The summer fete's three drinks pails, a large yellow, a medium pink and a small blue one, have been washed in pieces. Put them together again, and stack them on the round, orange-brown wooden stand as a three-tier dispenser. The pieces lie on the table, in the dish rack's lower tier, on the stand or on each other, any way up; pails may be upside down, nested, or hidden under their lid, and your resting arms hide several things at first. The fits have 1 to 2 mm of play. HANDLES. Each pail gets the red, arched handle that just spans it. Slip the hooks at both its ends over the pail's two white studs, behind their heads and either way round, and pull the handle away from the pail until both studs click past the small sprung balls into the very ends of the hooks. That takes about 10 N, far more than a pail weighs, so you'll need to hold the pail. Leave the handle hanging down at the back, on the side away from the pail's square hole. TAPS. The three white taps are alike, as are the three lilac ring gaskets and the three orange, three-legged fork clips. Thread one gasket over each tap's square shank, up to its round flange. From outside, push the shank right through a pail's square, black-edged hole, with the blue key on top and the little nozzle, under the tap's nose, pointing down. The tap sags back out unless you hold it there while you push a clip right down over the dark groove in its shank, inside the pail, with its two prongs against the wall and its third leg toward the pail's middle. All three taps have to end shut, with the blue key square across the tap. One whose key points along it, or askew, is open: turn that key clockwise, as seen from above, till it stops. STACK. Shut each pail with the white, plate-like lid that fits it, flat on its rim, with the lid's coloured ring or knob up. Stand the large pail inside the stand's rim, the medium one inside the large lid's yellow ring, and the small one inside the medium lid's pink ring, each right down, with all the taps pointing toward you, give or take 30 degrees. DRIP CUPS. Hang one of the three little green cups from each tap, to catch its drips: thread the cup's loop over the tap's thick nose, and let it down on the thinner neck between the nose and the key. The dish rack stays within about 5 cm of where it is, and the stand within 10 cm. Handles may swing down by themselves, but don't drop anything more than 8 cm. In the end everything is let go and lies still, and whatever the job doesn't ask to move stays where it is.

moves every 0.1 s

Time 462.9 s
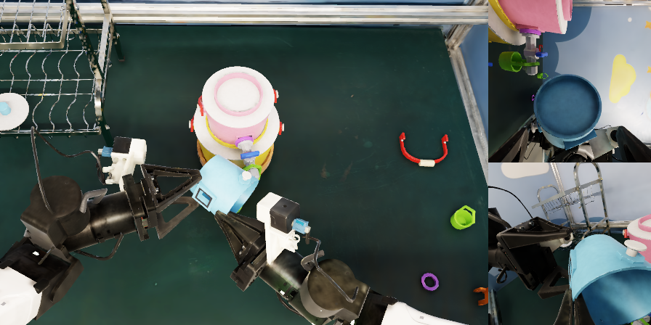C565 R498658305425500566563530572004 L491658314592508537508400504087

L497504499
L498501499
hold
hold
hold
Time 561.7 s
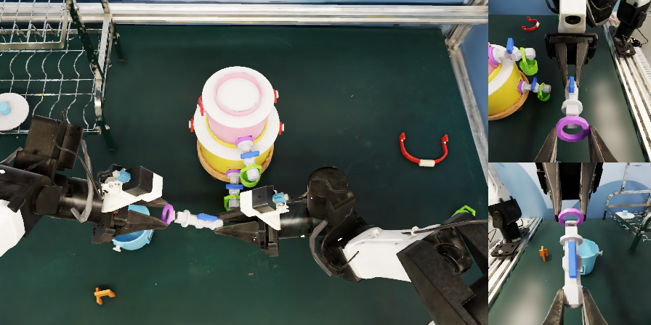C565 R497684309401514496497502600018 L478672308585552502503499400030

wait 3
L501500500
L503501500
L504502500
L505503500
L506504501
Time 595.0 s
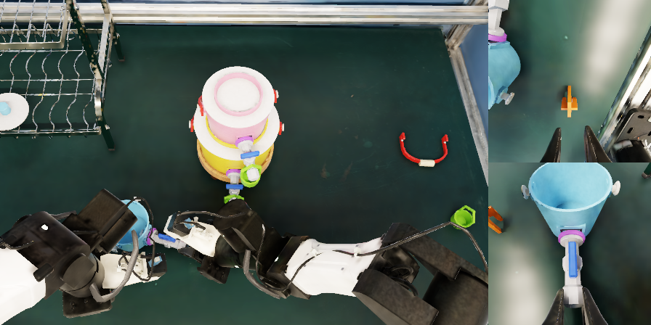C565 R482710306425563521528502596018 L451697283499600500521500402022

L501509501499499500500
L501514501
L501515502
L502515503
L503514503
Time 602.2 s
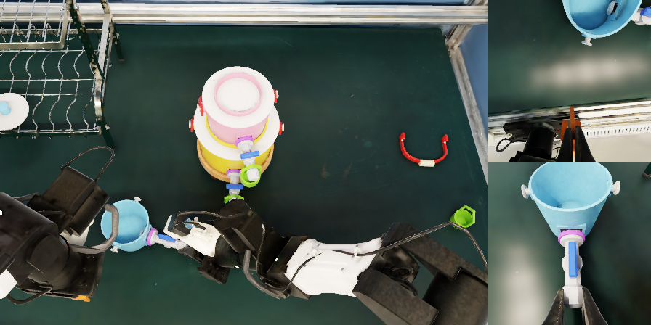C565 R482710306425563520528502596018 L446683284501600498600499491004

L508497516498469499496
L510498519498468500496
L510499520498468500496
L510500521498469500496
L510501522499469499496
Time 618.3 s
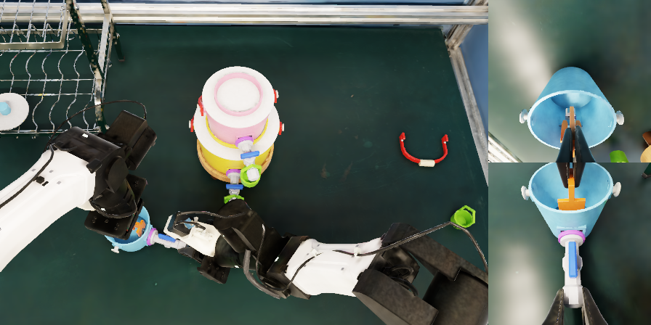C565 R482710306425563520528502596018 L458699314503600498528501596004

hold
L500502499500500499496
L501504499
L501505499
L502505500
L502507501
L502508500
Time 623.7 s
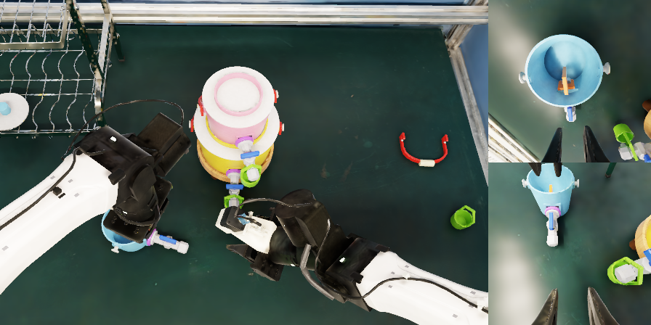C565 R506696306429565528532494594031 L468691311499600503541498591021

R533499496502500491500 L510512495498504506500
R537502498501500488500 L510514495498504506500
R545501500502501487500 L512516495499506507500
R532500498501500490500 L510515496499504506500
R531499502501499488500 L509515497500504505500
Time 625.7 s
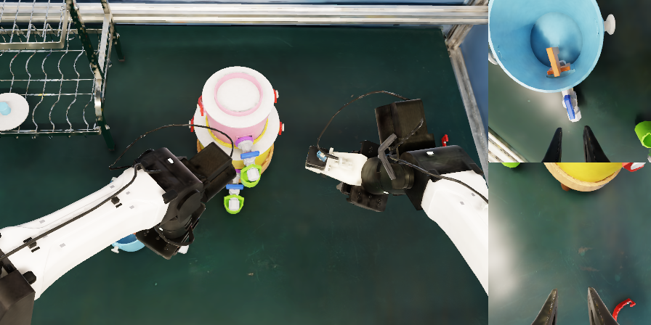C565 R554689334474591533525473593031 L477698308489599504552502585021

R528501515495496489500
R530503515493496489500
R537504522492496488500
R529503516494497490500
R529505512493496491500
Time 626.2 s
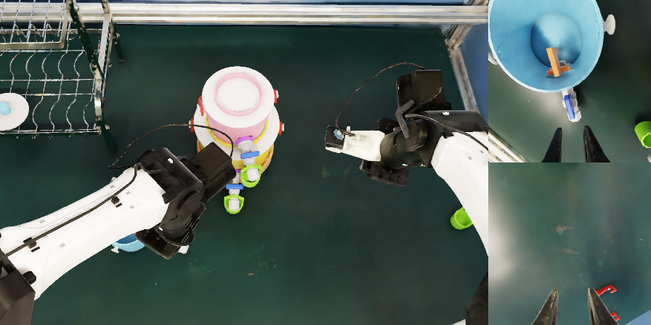C565 R565689343482594529520475595031 L477698308489599504552502585021

R532506510492495491500
R540508515490496490500
R531507510492496492500
R531508506491496492500
R533510503490495493500
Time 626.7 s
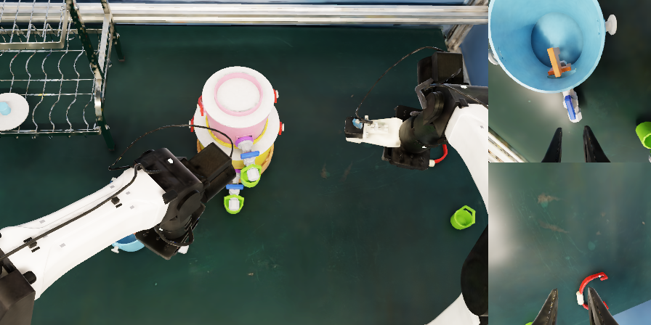C565 R578692350490597522514479597031 L477698308489599503552503585021

R540511507489495492500
R532511503490496494500
R531512500489495494500
R533512498488494495500
R537513499488494495500
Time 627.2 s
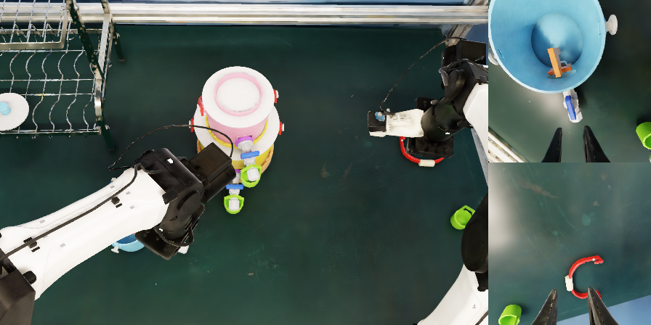C565 R592696355495599515509486599031 L477699308489599503552503585021

R532513496489496495500
R524513492489495496500
R518512492489495497500
R518511493490496498500
R517511492491497498500
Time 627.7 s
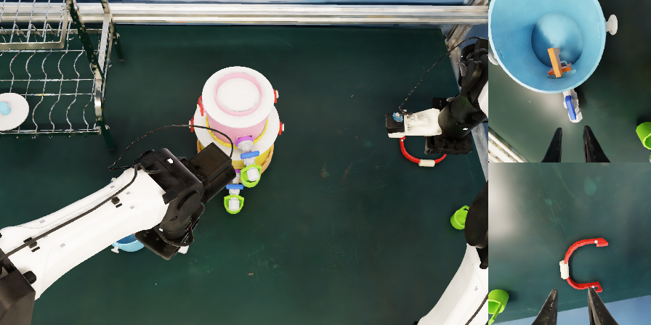C565 R601700356498600508505492600031 L477699308489599503552503585021

R514510491491498499500
R509507491492498499500
R506508492493498499500
R504510492493498499500
R504512492493499499500
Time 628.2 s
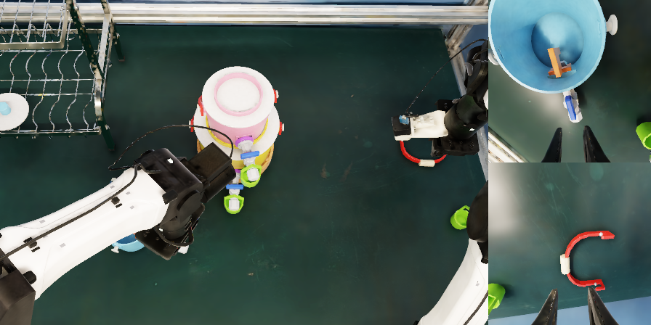C565 R604701356499600506503494600031 L477699308489599503552503585021

R504514492493499499500
R504513493494500499500
R503510493494500499500
R503509493495500499500
R502509493495500499500
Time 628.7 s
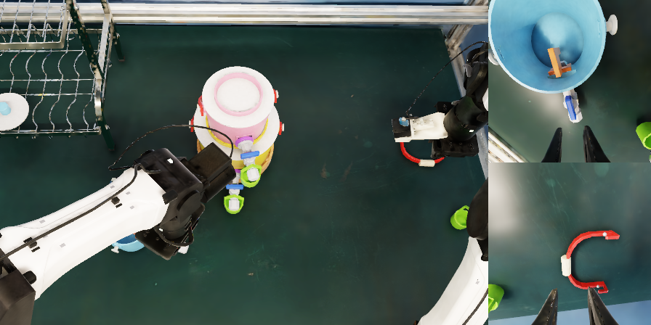C565 R605703356499600505503495600031 L477699308489599503552503585021

R502509493495500500500
R501509493494500500500
R501509492494500500500
R501507493495500500500
R500502494496500500500
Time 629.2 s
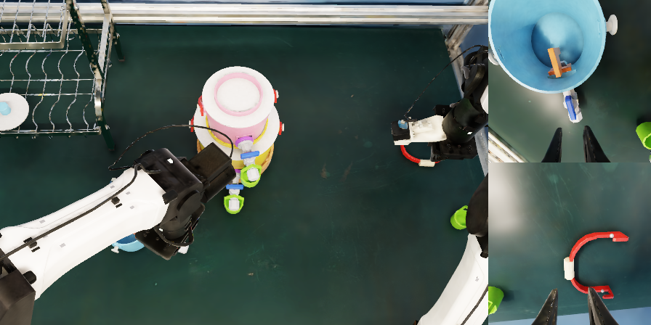C565 R605705355499600502503498600031 L477699308489599503552503585021

R500499496
R500498498
hold
hold
hold
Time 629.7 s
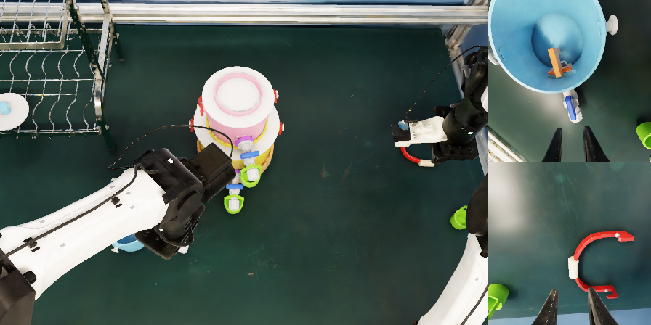C565 R606705354500600500503500600031 L477699308489599503552503585021

hold
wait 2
R502511501499500499500 L498507501500501499500
R504522501 L496514502499501498500
R505528501 L497517504499501497500
R504529502499499499500 L502516506500502495500
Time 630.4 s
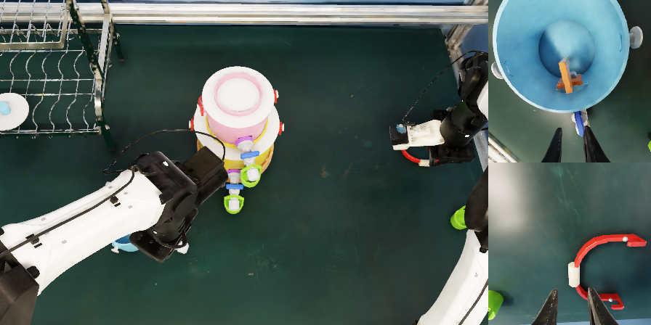C565 R606710354500600498503502600031 L473702307487599501551506586021

R503525501 L508514506500503495500
R502522502 L509514504500503495500
R501515501 L509511504500502496500
R500510501 L508508503500501496500
R500507501 L508505503500501497500
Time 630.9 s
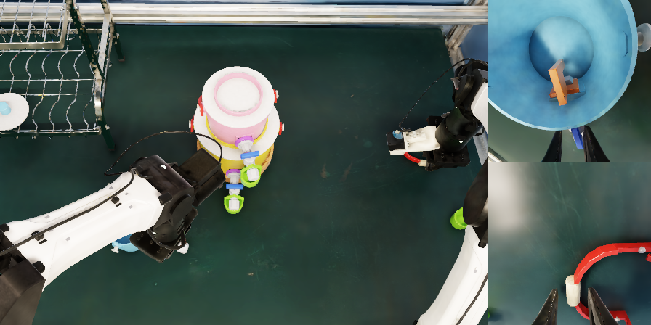C565 R607715354500600497502503600031 L473706308489599502552504585021

R500506499 L507504502500501497500
R499506498 L507504502500501497485
R499506498 L506504502500501498485
R500504499 L505503501499501498494
L504503500
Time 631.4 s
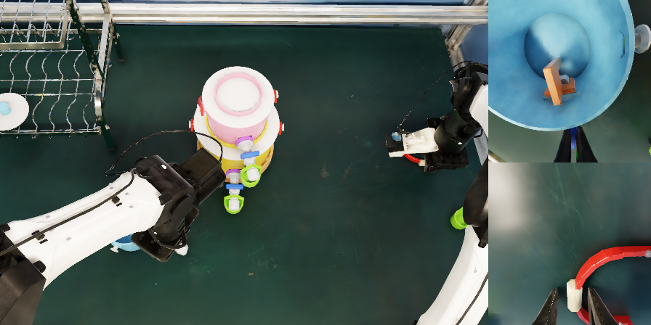C565 R607716354500600498502502600031 L474706308491600502553503585006

L504503500
L503502501
L502501501500506499500
L501500501499512500500
L500499501499519501500
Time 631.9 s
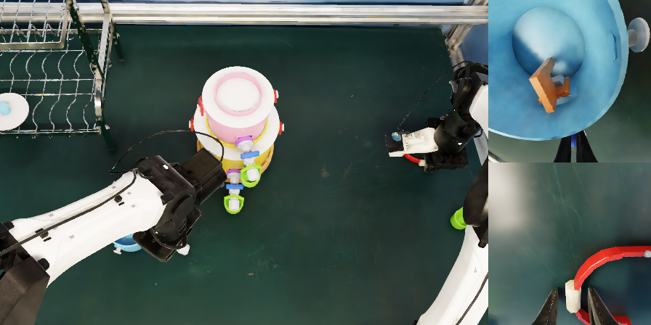C565 R607717354501600498502502600031 L475707308492600501559504581006

L500499500499523501500
L500499501498526501500
L500499500498528501500
L500499500498529501500
L499499501498529501500
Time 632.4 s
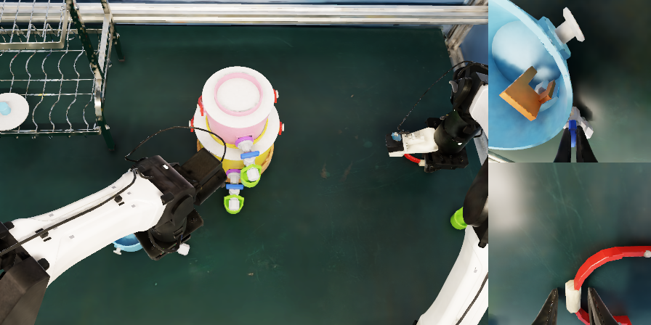C565 R607717354501600498502502600031 L475707308492600501581506559006

L499499501498530501500
L499499500498530501500
L499499500498530501500
L499499501498529501500
L499499501498529501500
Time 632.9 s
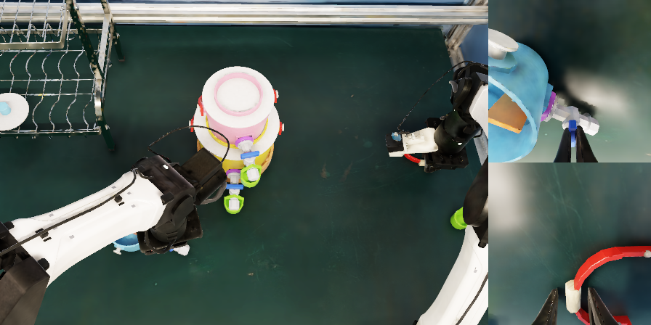C565 R607717354501600498502502600031 L476707308492600501596507526006

L499499501498530502500
L498499501498530502500
L498499501498530502500
L498499501498530502500
L498499501498530502500
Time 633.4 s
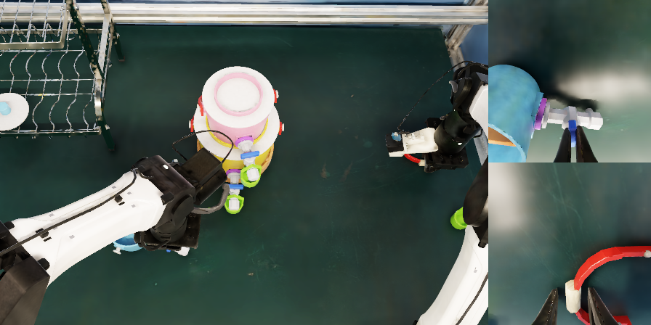C565 R607717354501600498502502600031 L476707308493600500599507491006

L498499501498529502500
L497499502498529502500
L497498502499526502500
L497498502499523502500
L497498502500516502500
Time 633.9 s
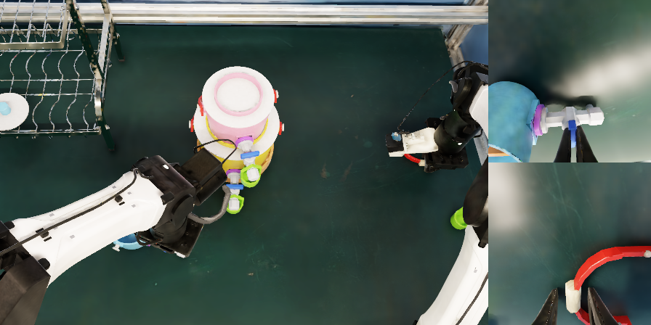C565 R607717354501600498502502600031 L476707307492600500591507460006

L498498503501510502500
L498498504501505501500
L499498504
L499498504502501501513
L499498504502501501513
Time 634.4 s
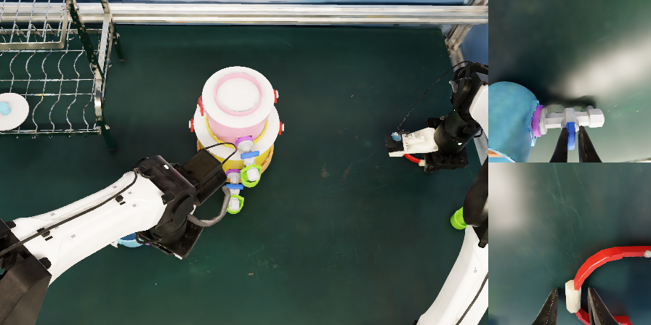C565 R607717354501600498502502600031 L476707307492600499589507454011

L499497504502500501508
L499496504
L500496504
L500496503
L501489502
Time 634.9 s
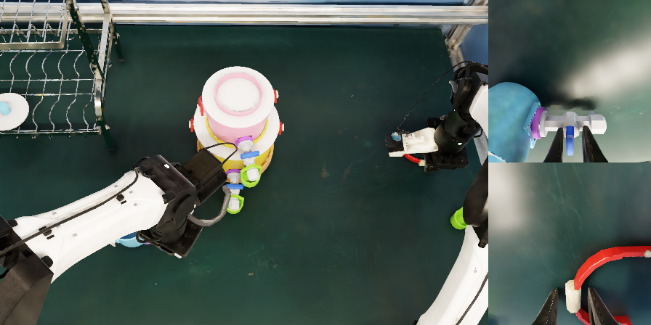C565 R607717354501600498502502600031 L475707308490600500588509454019

L502484501
L502481499
L499485497
L498487495
L498486495
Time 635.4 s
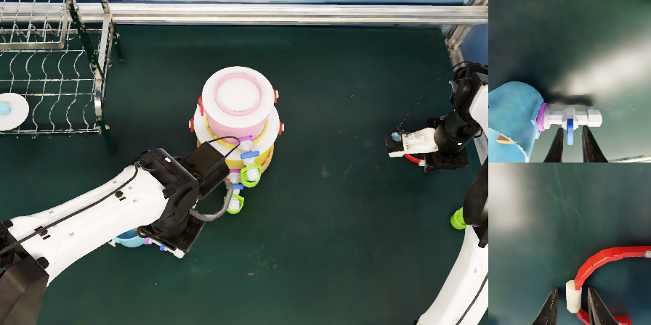C565 R607717354501600498502502600031 L476704309490600501588509454019

L499484496
L500483496
L499483495
L499484495
L499487495
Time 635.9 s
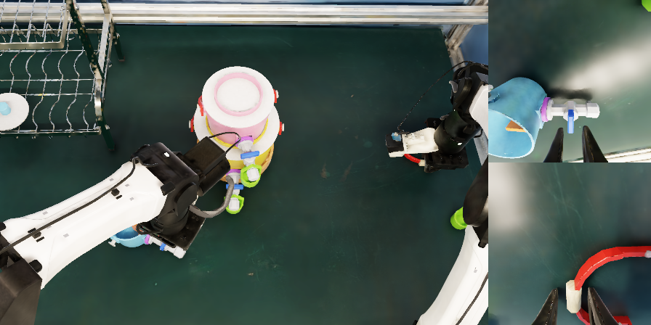C565 R607717354501600498502502600031 L476700309490600501588509454019

L499490495
L500491495
L500492496
L500493497
L501496498
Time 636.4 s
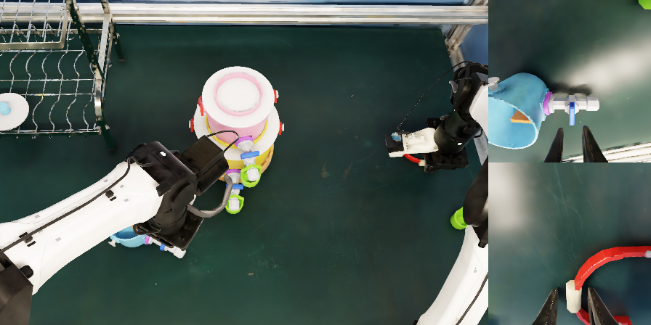C565 R607717354501600498502502600031 L476698308490600501588509454019

L501499499
hold
hold
hold
R500500500500500500468
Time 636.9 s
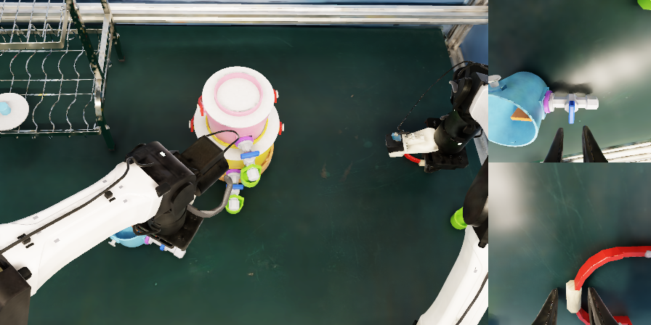C565 R607717354501600498502502600021 L476698308491600501589509455019

R500500500500500500468
R500500500500500500488
R500500500500500500489
R500499500500500500489
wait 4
R500496500
R500492500
R500481500
R500470501
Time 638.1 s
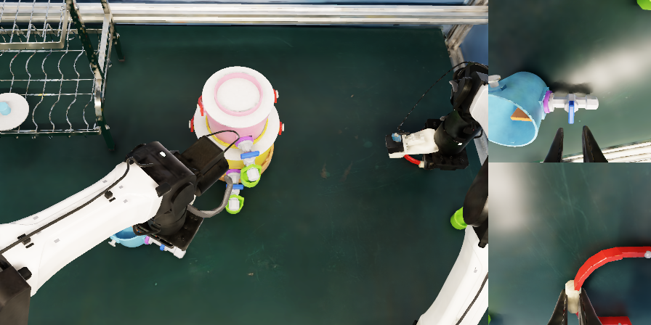C565 R607716353500600496502504600012 L476698308491600501589509455019

R500471502
R501476504503501499490
R500482503503501499490
R501483504504501499490
R501483506505501499490
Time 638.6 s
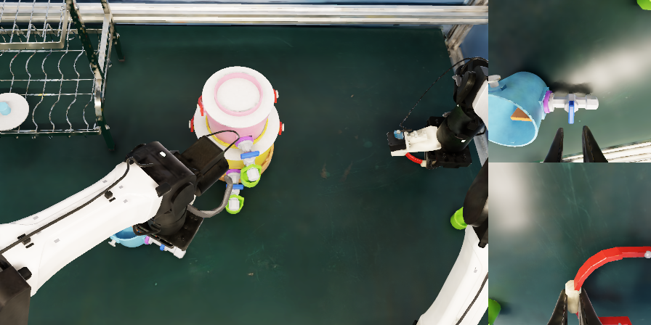C565 R606713353499600494502506600012 L476698308491600501589509455019

R502483506505501499490
R501484506504500499490
R501488505503500499490
R501495503
hold
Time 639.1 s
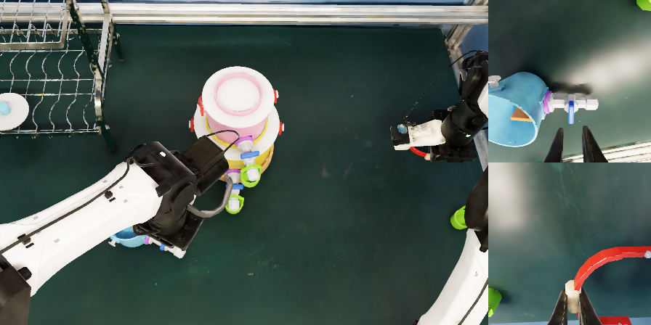C565 R607709354501600498502502600012 L476698308491600501589509455019

R499502499
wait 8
R488493504503505499490 L498490500498502498500
R477485509506510499490 L496480499496504497500
R468476514510514499490 L489477502495507494500
R462471519513516498490 L481478504494508493500
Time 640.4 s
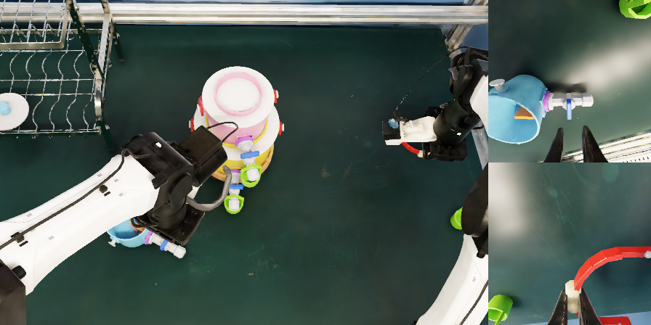C565 R601705355502600502511498599012 L476695310495600499587504452019

R465474517513516499490 L476482503494509492500
R466477515513518501490 L475482505495511489500
R466478513513519502490 L474484508497513485500
R467479513513518503490 L475486509498513485500
R465477513514517504490 L473490508500513484500
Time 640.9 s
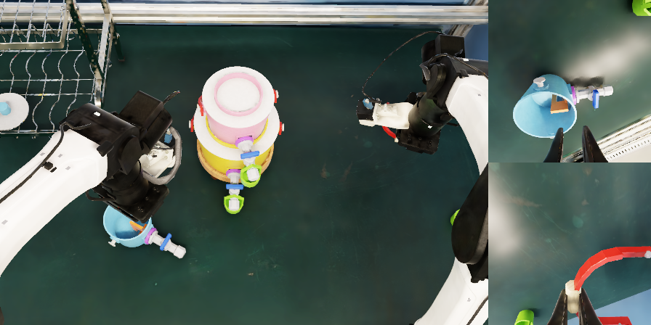C565 R587697357502599513528487595012 L466690315507600495584491446019

R464476512514518505490 L475494507502515483500
R466477511513517506490 L477495506503514483500
R464476510514517508490 L477494508507514482500
R463476509514518509490 L478492510510514482500
R466478508513516509490 L480492508511513483500
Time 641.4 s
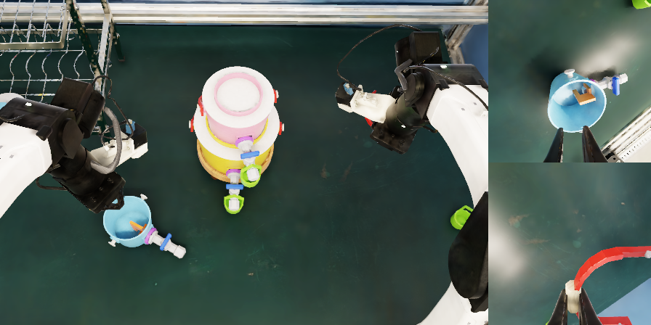C565 R572687356500597526548478585012 L453689320526597496574478437019

R464476507514516511490 L480490509514514484500
R463475506514517512490 L479490508516514484500
R465477505513515512490 L481490506515513486500
R463474505513515514490 L480489506517512487500
R463474503513516515490 L480488506519513487500
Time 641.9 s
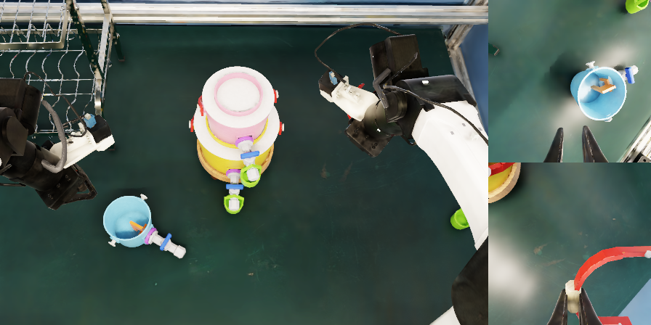C565 R559680353494593537565475572012 L442688323540591508564478426019

R466477503511514514490 L482489504518511489500
R464475501511514516490 L484489504518510491500
R463474501512514518490 L488489503518510492500
R468477501511513517490 L492490501515508493500
R466474499511512519490 L497491500511506494500
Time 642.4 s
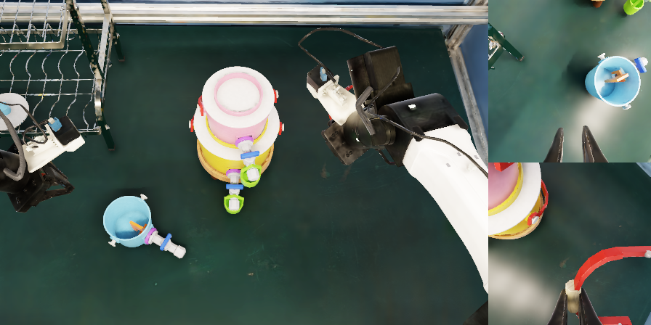C565 R548673348486588545578482559012 L433686325547586519557487419019

R464472498511513520490 L503493499507505495500
R468476499509511518490 L505494497505504496500
R466473497509511520490 L504495497504502497500
R466472495508512522490 L503495497503501497500
R471477496508510519490 L503495497503501497500
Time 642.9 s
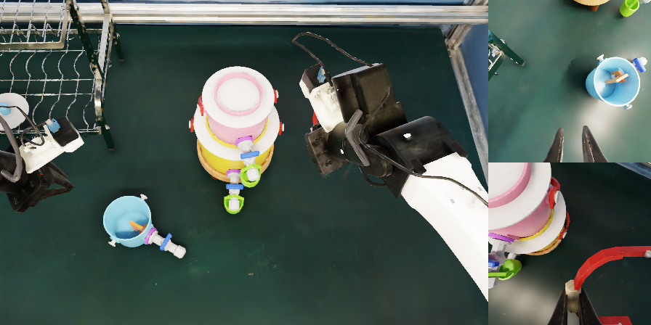C565 R537666341476582552588496548012 L434685325549585521554489417019

R469473494507510522490 L502495497503501497500
R468472492507511524490 L502497498
R472475496506509520490
R470473493506508523490
R469471492505510525490
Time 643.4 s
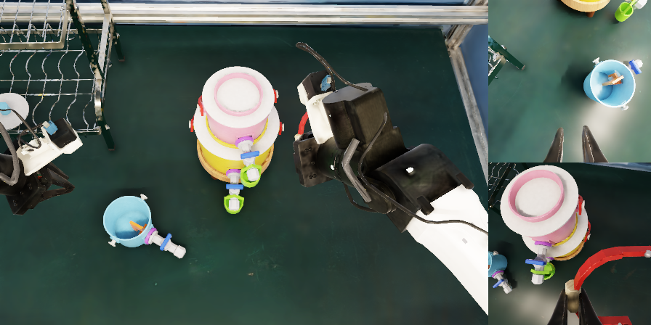C565 R529660333465575556592515537012 L435684325551583523554490416019

R463471488503510529490
R459468487503509531490
R458470492501509532490
R456472495500509533490
R452474500498509533490
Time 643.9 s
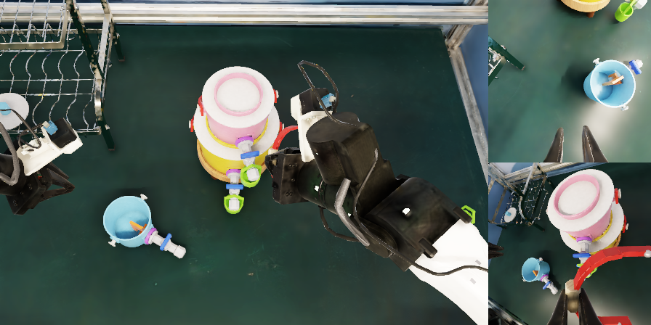C565 R516655324450565557586544526012 L435684325551583523554490416019

R448475502498508533490
R445476506497507532490
R443481509497506531490
R451486511497504526490
R451489512498504524490
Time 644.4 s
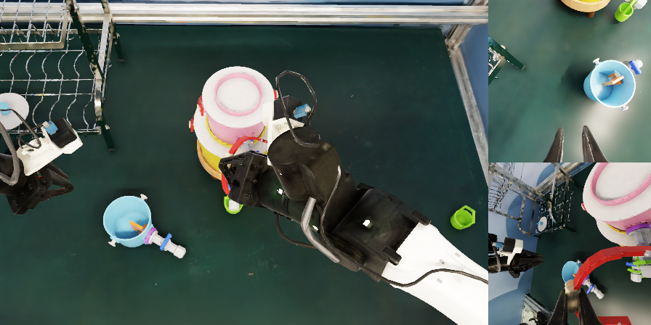C565 R499653322436555554571569514012 L435684325551583523554490416019

R450490514498503523490
R444492514498502523490
R457491513500502518490
R457490512501502518490
R455489512501501519490
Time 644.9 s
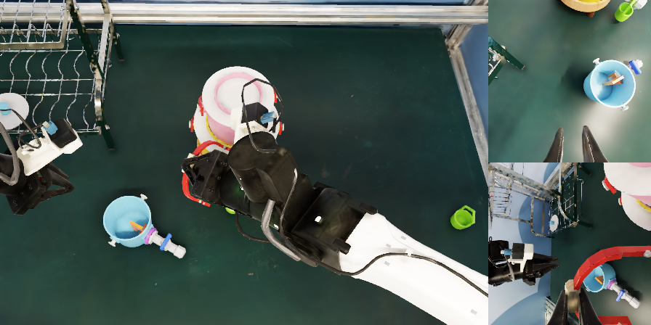C565 R485658323430549551560580505012 L435684325551583523554490416019

R448494514501501520490
R456493513501501517490
R456491512502501518490
R454488511502501519490
R448491511502500520490
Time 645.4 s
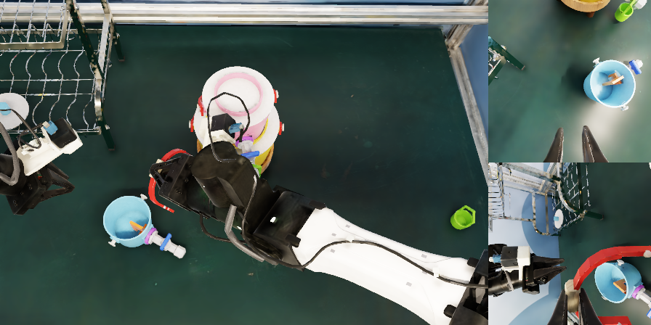C565 R472666324425546548551586498012 L435684325551583523554490416019

R456491510502500518490
R458493507502500518490
R457493505502500519490
R452498503501500520490
R459496504501500518490
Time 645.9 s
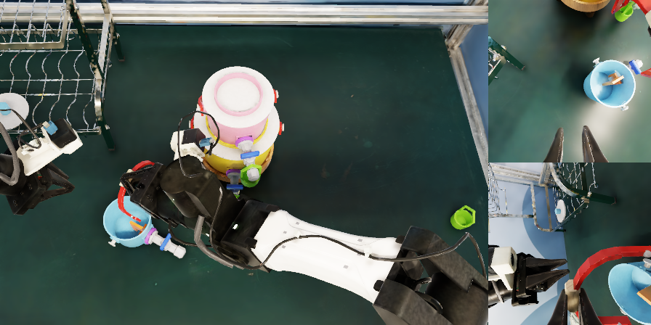C565 R459676324421541545542590491012 L435684325551583523554490416019

R462496503501500518490
R464493503501500518490
R464493502502500518490
R469493500502500516490
R475493500503500514490
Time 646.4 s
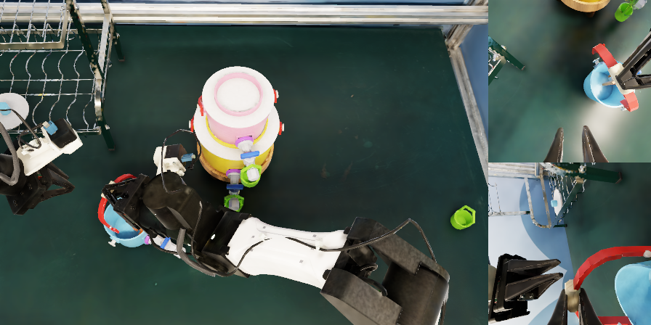C565 R451683322418537543534593485012 L435684325551583523554490416019

R480490502504500513490
R483491503504500512490
R485491502504500510490
R487494501504500509490
R489496500505500508490
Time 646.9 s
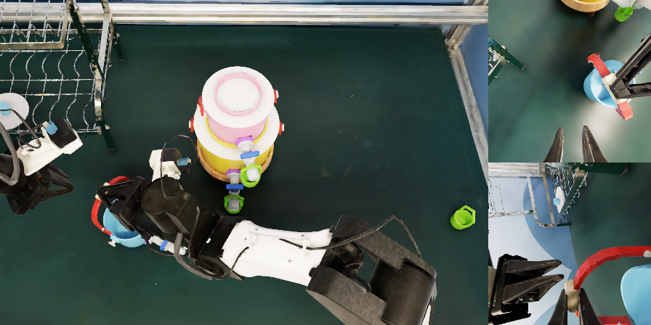C565 R449684322416533543528595484012 L435684325551583523554490416019

R491498500505500507490
R494502500504500506490
R495504500504500505490
R494503500504500505490
R493500500504500505490
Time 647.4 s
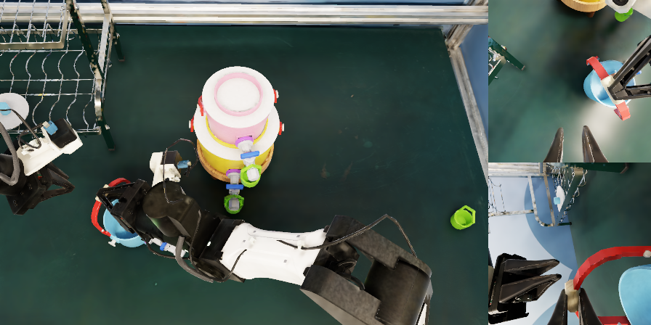C565 R448685322415531543527595485012 L435684325551583523554490416019

R493498500504500505490
R494498500504500505490
R494499500504500504490
R494499500504500504490
R494498501503500504490
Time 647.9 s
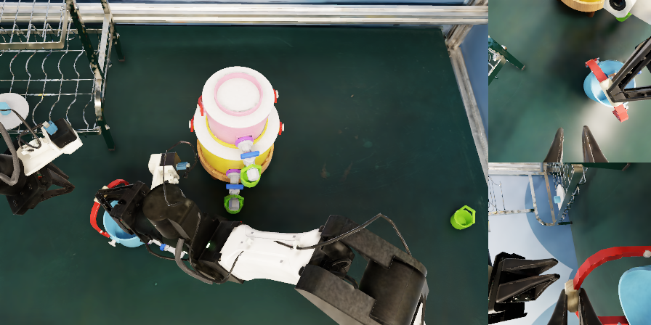C565 R448686321415530543526595485012 L435684325551583523554490416019

R496495502503500504490
R498493503503500503490
R499492502502500502490
R500495502
R500498501
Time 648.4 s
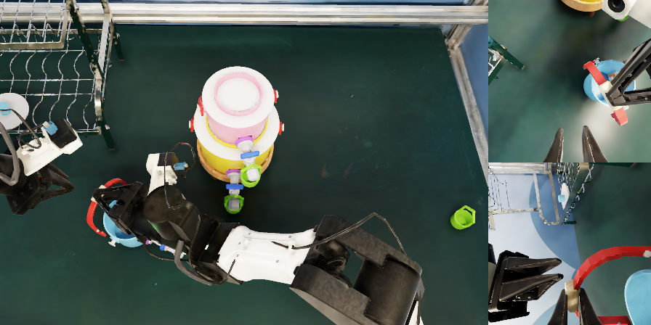C565 R447685321414526543523596487012 L435684325551583523554490416019

R500498501
R500498501
R500498501
hold
R500498501
R500498501
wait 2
R501504499500501501490
R502509498
R503514498
R504519497
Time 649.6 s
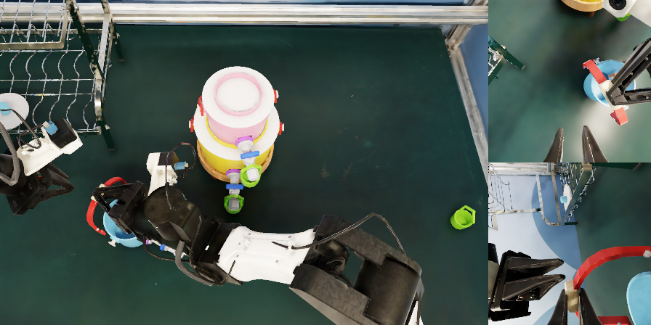C565 R447685322414525544522597488012 L435684325551583523554490416019

R505522497
R505522496
R504518496
R503515497
R503517497
